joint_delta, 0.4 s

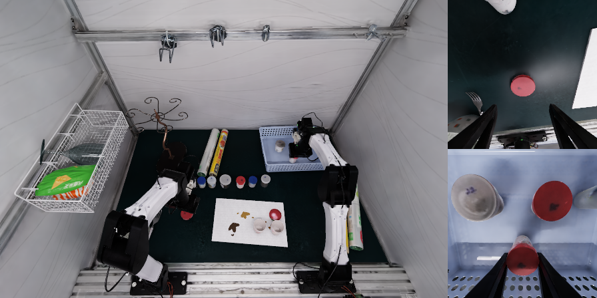R joints 0 140 128 -62 0 -1, 541 -300 56, 27 0 -96, 2 -100 0, 42. L joints -17 90 62 -61 0 0, 261 230 70, 1 0 -100, -27 -96 0, 81. Camera -83 62 905, 62 0 -78, -1 -100 -1

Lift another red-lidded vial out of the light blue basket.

R500501561443499500492 L503553429616501502501
